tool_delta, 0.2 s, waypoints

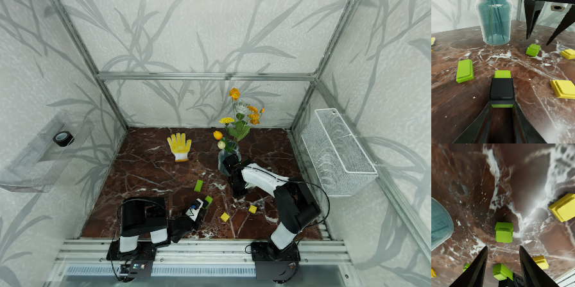R 102 832 373, -1 100 8, 29 8 -95, 50. L -69 874 301, 55 41 73, 80 1 -60, 31. Camera 886, 0 77 64, 100 0 0

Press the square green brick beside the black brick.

R505500503500502501501 L497501501499498501488
